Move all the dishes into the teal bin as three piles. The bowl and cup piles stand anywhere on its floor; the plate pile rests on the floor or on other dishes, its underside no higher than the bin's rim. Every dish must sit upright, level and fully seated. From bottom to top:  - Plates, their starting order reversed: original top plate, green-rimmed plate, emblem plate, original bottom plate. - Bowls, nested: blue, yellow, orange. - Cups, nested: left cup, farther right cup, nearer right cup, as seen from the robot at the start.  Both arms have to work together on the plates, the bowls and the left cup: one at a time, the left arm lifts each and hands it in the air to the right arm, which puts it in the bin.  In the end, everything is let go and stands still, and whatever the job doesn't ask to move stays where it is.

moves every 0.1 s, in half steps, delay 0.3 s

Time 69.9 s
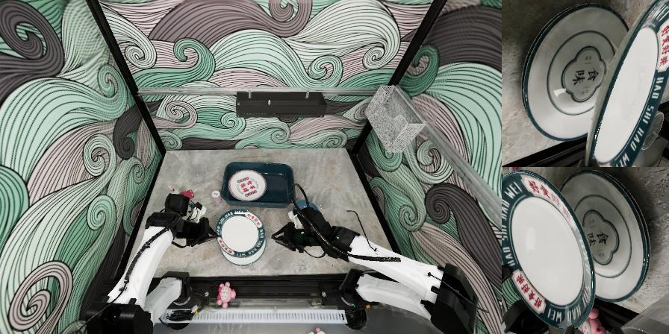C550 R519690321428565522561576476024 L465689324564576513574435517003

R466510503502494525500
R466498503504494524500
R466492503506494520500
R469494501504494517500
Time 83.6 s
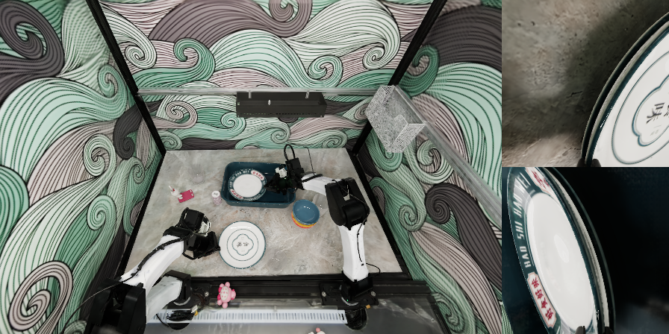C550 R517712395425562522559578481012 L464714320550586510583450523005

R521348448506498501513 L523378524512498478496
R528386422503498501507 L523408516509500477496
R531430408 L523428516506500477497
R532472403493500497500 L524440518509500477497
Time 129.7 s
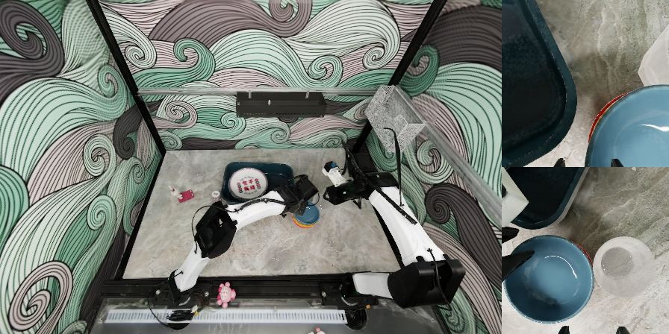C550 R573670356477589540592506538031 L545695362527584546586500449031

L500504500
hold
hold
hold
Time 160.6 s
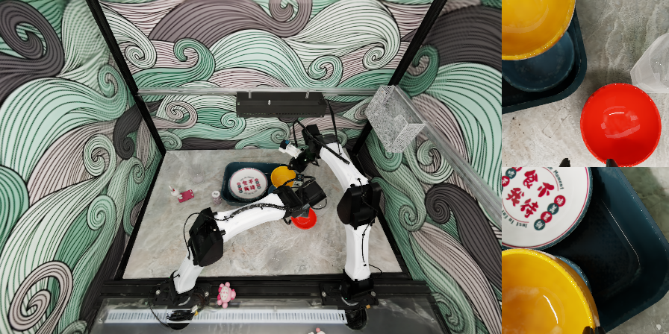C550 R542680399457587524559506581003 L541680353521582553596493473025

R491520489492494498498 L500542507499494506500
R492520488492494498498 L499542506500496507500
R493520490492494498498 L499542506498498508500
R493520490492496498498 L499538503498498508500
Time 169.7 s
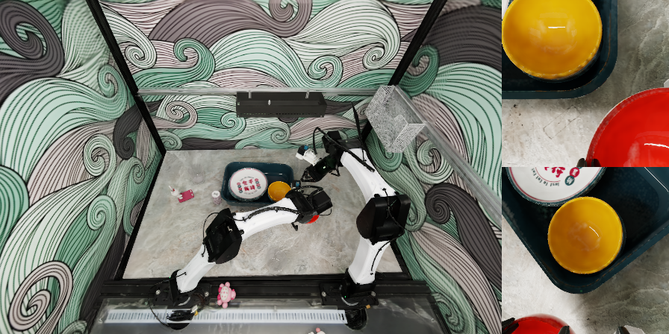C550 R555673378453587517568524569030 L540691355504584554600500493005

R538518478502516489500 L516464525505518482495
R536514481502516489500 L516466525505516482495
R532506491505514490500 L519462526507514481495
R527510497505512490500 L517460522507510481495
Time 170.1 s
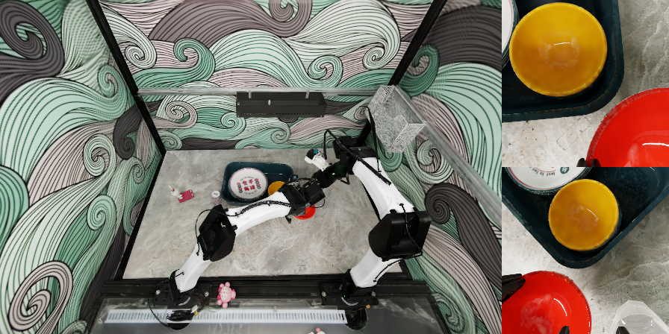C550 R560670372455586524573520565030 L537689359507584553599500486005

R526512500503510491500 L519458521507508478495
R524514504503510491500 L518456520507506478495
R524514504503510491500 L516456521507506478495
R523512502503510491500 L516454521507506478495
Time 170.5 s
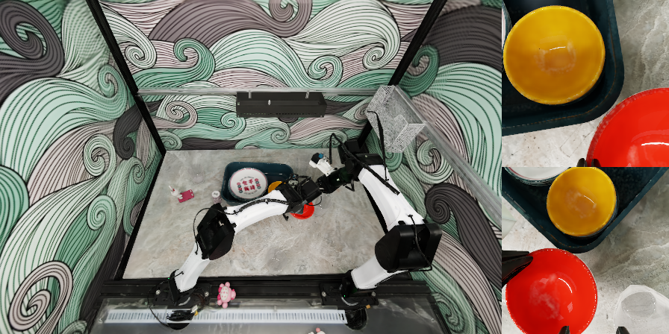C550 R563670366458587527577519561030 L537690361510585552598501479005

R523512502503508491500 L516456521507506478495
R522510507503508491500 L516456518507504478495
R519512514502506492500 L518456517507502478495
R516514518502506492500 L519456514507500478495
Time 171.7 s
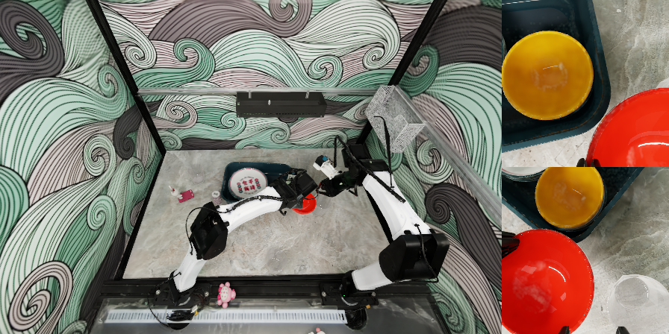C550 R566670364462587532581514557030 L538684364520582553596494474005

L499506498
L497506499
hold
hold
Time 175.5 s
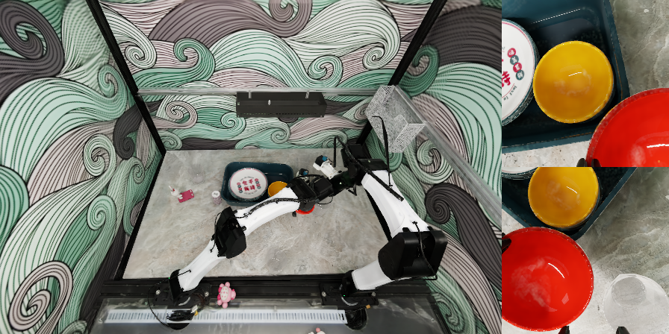C550 R567671365464588531582514556030 L539683365496580561595522477005

L502490499
L502490499
L500490500
L500492500
L500494500
L502496499
hold
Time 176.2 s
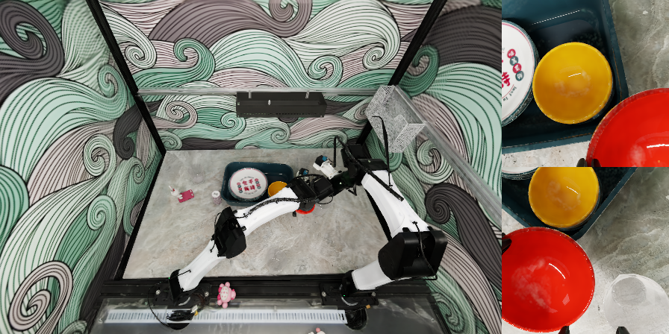C550 R567671365464588531582514556030 L539682365496579561595522477005

hold
hold
R500506500501500504500
R498510501503500508500
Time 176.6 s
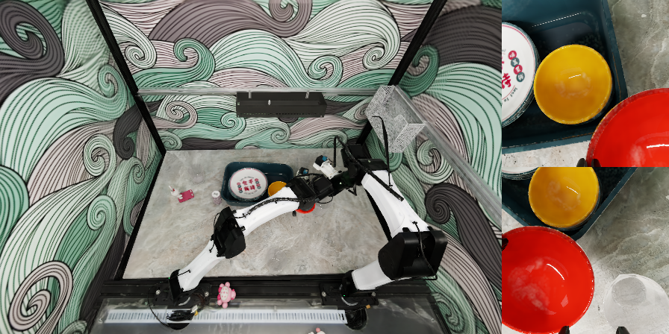C550 R567671365464588531582514556030 L539681365497579561595521477005

R496520505505500516500
R494530506507498522500
R494530506510498527500
R489522509514498529500
R488516510518498531500
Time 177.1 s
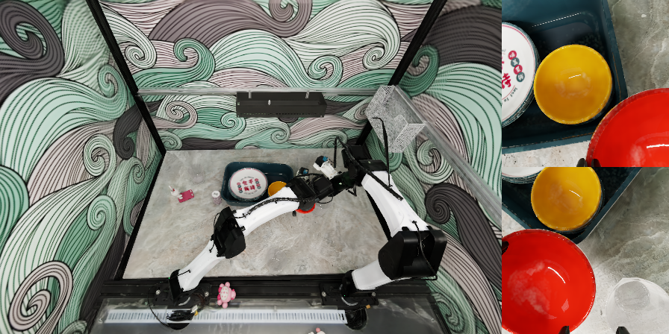C550 R567673365460586531581518556030 L539681365497579561595521477005

R484514513521496532500
R481514515518498524500
R477514515515498516500 L500504500
R477510515514498510500 L500504500
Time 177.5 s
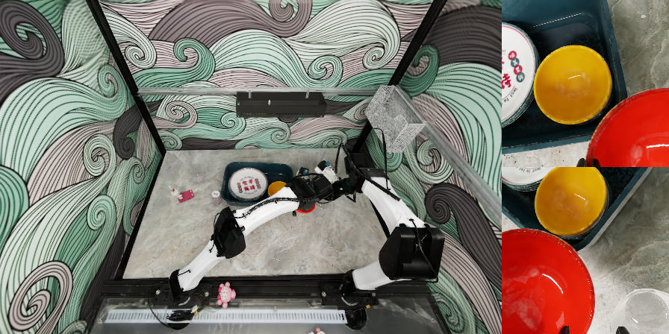C550 R566680365449580532579528555030 L539681365497579561595521477005

R482510512510498508500 L499504498
R481510508508498505500 L499506498
R483514506505498504500 L497508499
R483518504 L497508499
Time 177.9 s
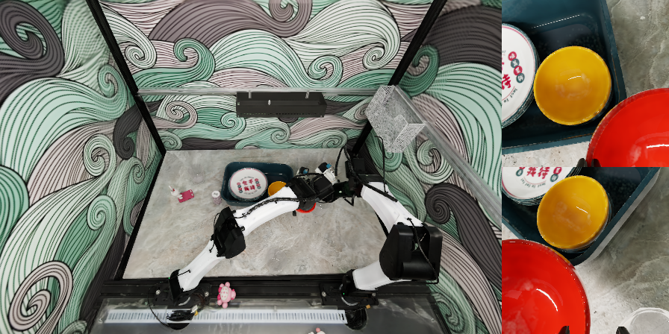C550 R565683368443574537577531556030 L539681365498579561595520478005

R485522503 L499508498
R485526503 L499508498
R486524500 L499506498
R489520498 L499506498
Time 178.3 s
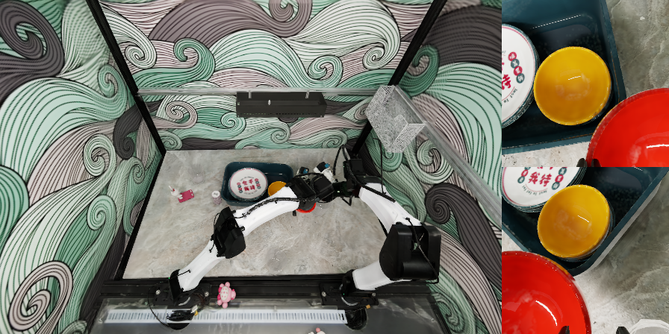C550 R564683369443572539576530557030 L539681365498579561595520478005

R492516498 L499506498
R493514497 L499506498
R494516494 L497506499
R494516494 L500504500
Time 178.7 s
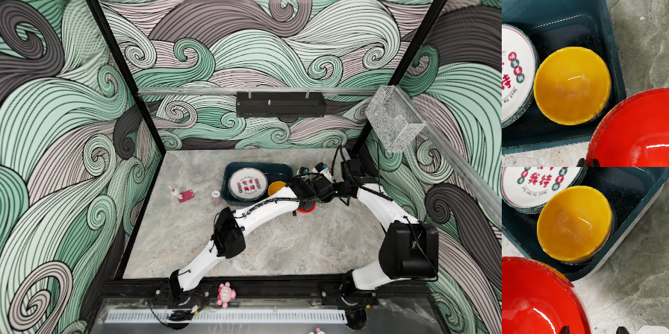C550 R562684370442572539576531557030 L539681365498579561595520478005

R497512495
R497506499
hold
hold
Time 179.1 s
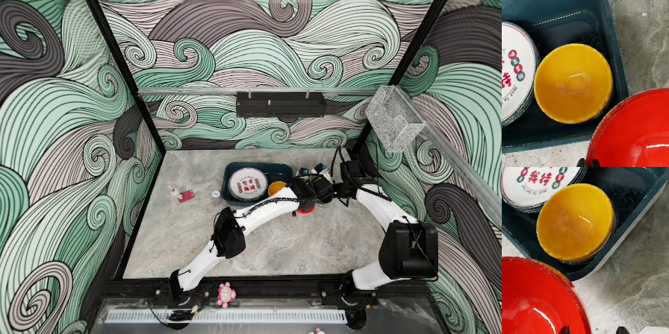C550 R562686369442572538576531557030 L539682365497579561595521477005

hold
hold
hold
hold
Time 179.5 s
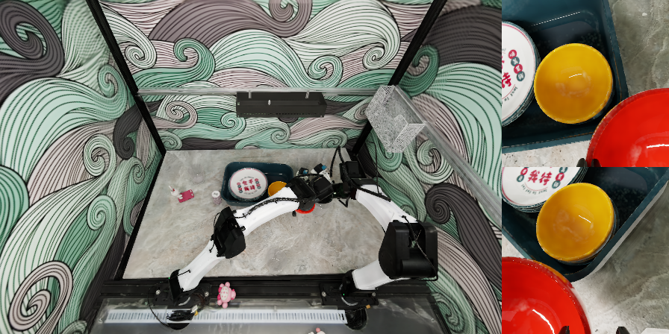C550 R561686370442572539576531557030 L539682365497579561595521477005

hold
hold
L500504500
hold
R501500497500500500470
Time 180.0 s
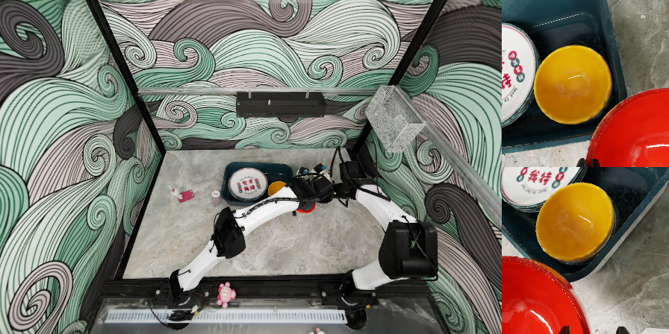C550 R561686370442572538576531557030 L539681365497579561595521477005

R499500498500500500470
R500498500500500500488
R504500502501502497495
R504500502501502497495
R504500502501502497495
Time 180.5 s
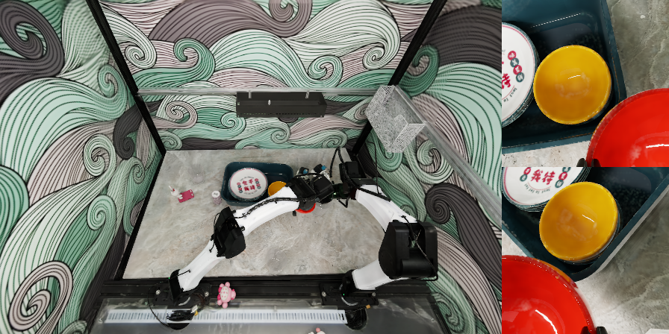C550 R561686369441571538575532558006 L539681365497579561595520477005

R504500502
R504500502
R504500502
R504498502
R504498502
R504498502
R504500502
R504500502
R504500502
R504500502
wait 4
L497500499499500503521
L497500499499500503521
R498496501 L497500499499500503516
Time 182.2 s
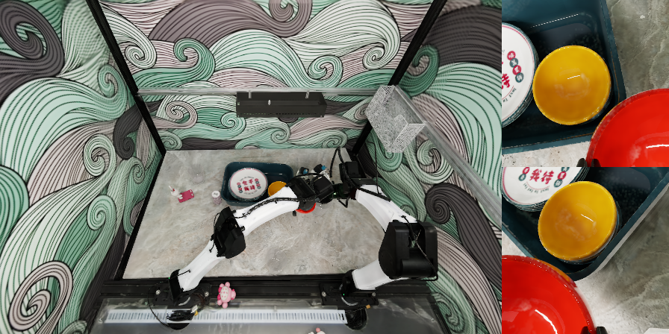C550 R561686369441571538575532558006 L539681365498579561595520477005

R489490498503496508496
R488488496502494511496
R488488496501494509496
R488490496501494509496 L501492494
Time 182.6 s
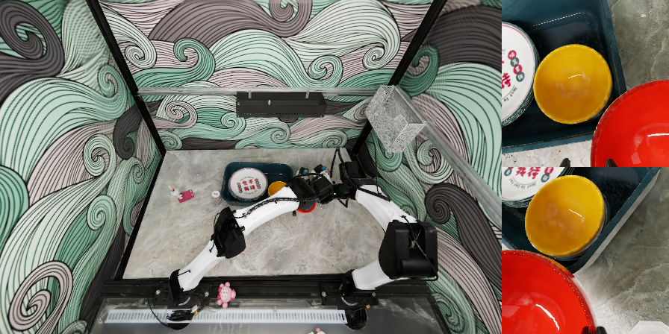C550 R563688370446574539578528555005 L539681365497579561595521477025

R489490498503494508496 L501482487
R492492498502496506496 L490456478
R494494499 L476436470500500500500
R497496499 L472446475
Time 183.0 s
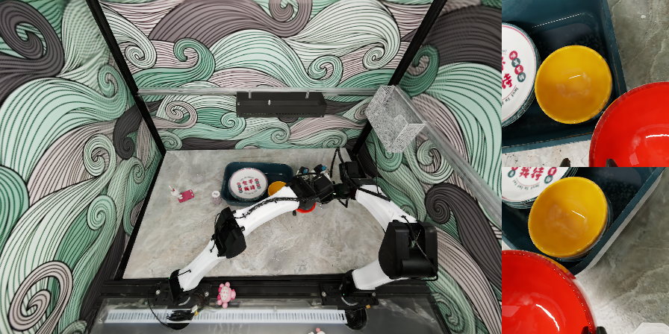C550 R562687370444573539577530556005 L539680365497579561595521477025

R496496505 L447464496501498497511
R495496510501498497496 L426470515503496493511
R493496514 L414464525506498487506
R493496514 L448446537511498476500
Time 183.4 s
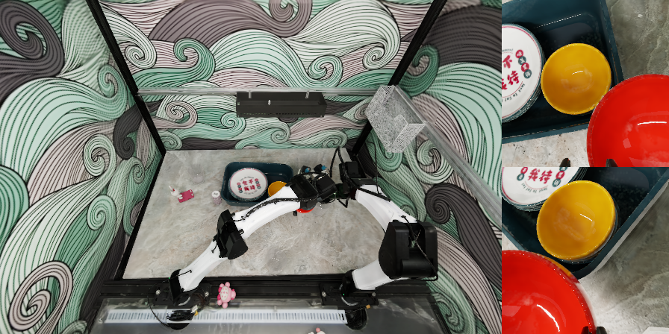C550 R561687369442572538576532557005 L539676362497580560595522476025

R485500521497496492496 L454452542510500475500
R479500530495496489496 L455470537507504478500
R474500541495494484496 L438486533504506481500
R485504529496498486496 L454478528505504482500
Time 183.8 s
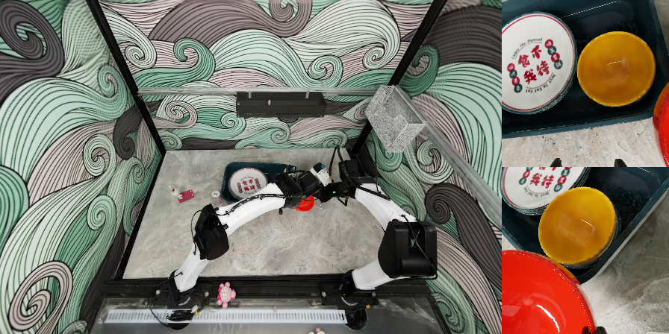C550 R560685371441571538575531558005 L524675364493580560595524479035

R486508533494500480496 L456468531507504478500
R481508541492498477496 L456466531507506478500
R472504559492496474496 L437478532504508481500
R482508543495498477496 L452474529505506482500
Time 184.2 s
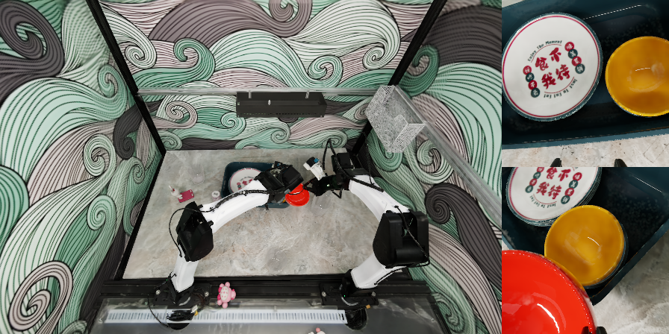C550 R555683376440572535573530562005 L514676368494580560596522480035

R486512538491500475496 L453472531507506481500
R485512539490500473496 L455476530509508480500
R474508555490496471496 L440482529507508481500
R484514537492498474496 L453476526508506483500
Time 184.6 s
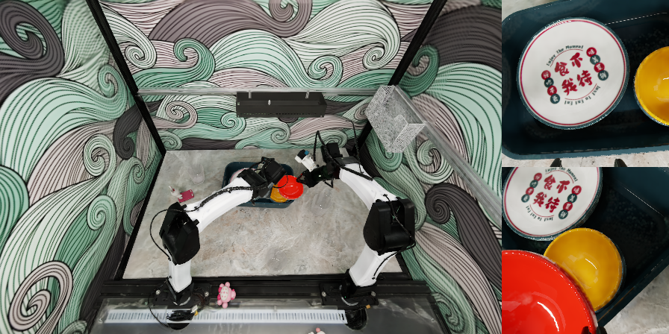C550 R549681384444576531572526565005 L503675373497579561597517482035

R492520524491500475496 L456470528510508482500
R499522517491500475496 L456474528510510482500
R494518530494498476496 L440480532507510481500
R496518524495498477496 L452476529508508483500
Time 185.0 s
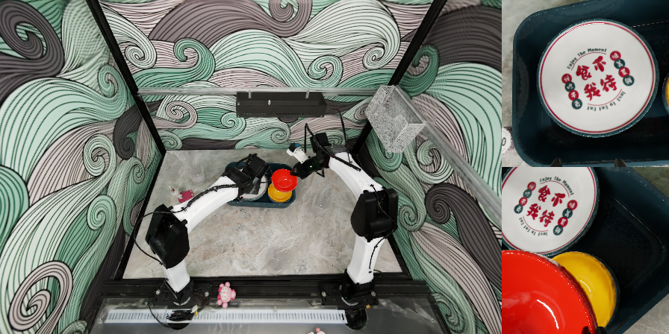C550 R543680392448581528571523567005 L492676377499579561597514483035

R502526511494500480496 L456474528511510483500
R510530501494502483496 L458474527512512482500
R511530502496502483496 L444476532512512482500
R509528506497502485496 L456472528512508482500
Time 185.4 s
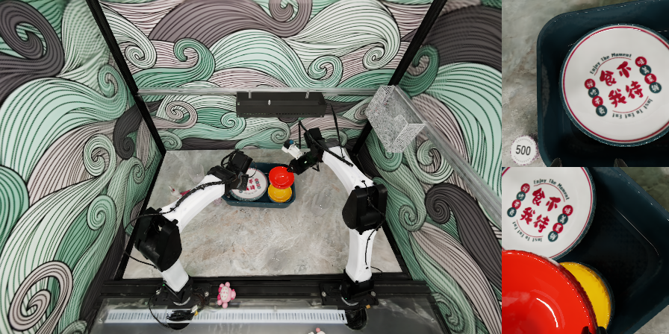C550 R540680397452584526571520568005 L481676382501580560598511484035

R509524506498502487496 L458470530513510484500
R509518506498502487496 L459472529513512484500
R510514505501502487496 L445476533513512484500
R510514505501502487496 L455472527515510486500
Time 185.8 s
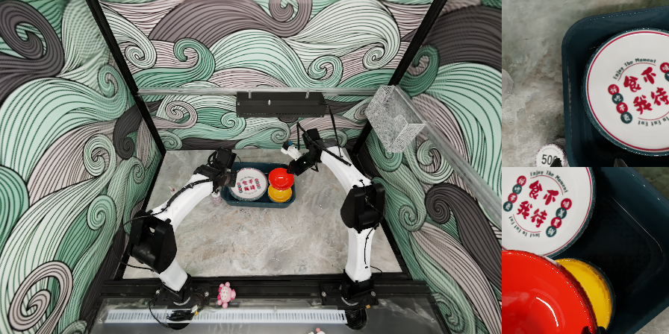C550 R540682396453585524571520567005 L471677385503580560599508485035

R509516503501502487496 L458470527516512485500
R508516505500502488496 L459468529516514485500
R507512503499500491496 L445468536516512485500
R506510501 L456468531516510487500
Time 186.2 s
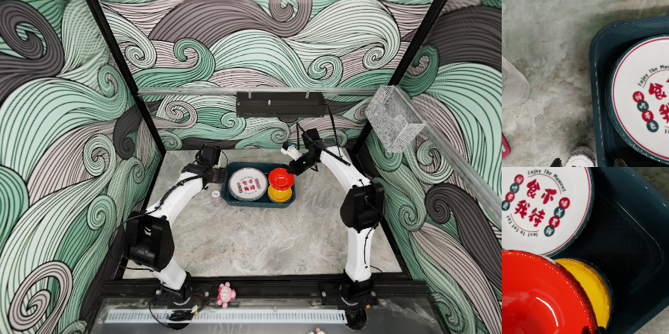C550 R540682396455586524571519567005 L460678390506580560599504485035

R503502501 L460472533516512487500
R500496500 L460474538516514487500
R500494500 L447474547517512486500
R500496500 L456474543517510489500
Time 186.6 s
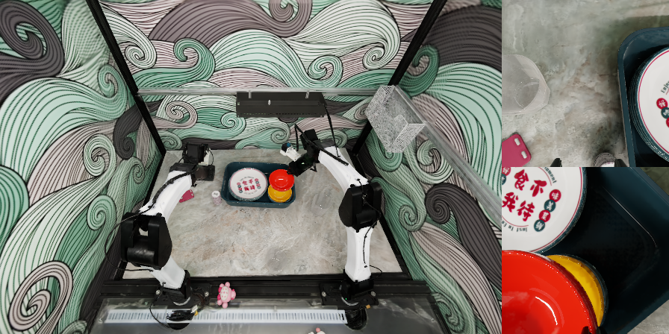C550 R541685397459588523572516567005 L449678393508579561599500486035

L459470543518512488500
L459468546518514488500
L443468552520512487500
L452472543518510491500
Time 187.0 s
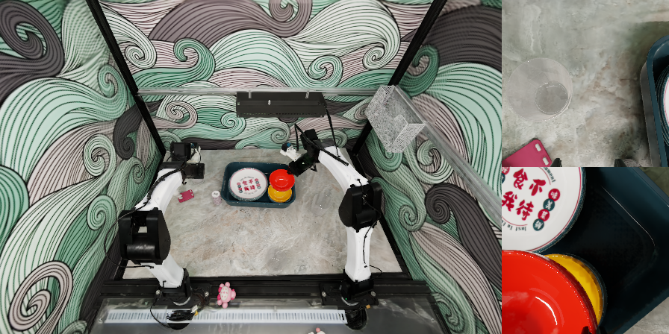C550 R541684397459588523572516567005 L439679397511578561599497487035

L457480540518512491500
L459486543518514491500
L448490548520512490500
L454486542518510491500
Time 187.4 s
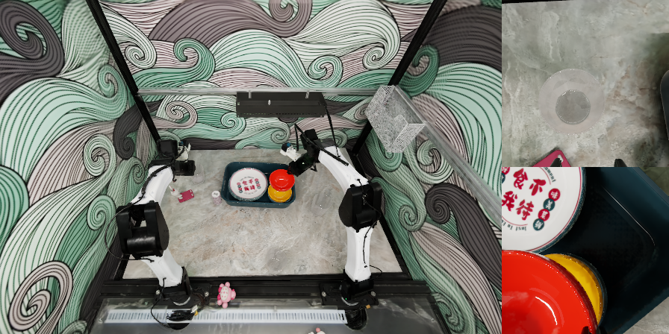C550 R541684397459588523572516567005 L429680401513577562599493488035

L470494534519510492500
L489496531520514494500
L494502530520512494500
L490510525517510496500
